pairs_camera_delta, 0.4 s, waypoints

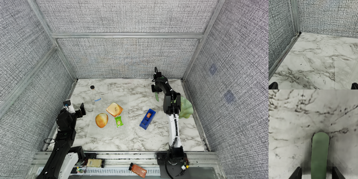R 208 13 1117, -2 33 94, 100 -5 4, 39. L -414 116 803, -21 -59 78, 98 -16 13, 93. Camera 885, 0 -64 -77

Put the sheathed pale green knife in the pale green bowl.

R: position x=+1 y=-3 z=+5 rotation rx=+0.6 ry=+0.0 rz=+0.2 grip=+1 | L: position x=+0 y=+1 z=+2 rotation rx=-0.5 ry=+0.2 rz=+0.0 grip=+1
